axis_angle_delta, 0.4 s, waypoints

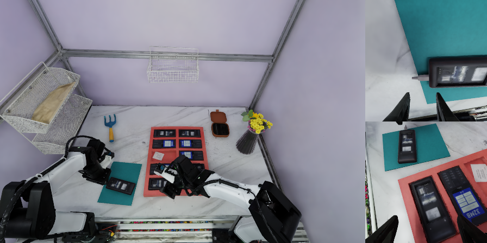R 199 7 87, 19 65 -73, 96 -29 -1, 81. L 203 308 51, -2 1 -100, -23 -97 -1, 36. Camera -98 -54 862, 65 0 -76, 3 -100 3

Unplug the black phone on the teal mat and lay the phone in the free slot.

right position: -1.1 7.0 -1.1; rotation: 0.46 -0.24 0.85 2.5; gripper: 8.0
left position: 0.5 0.0 0.1; rotation: 0.01 -0.03 1.00 41.2; gripper: 3.2
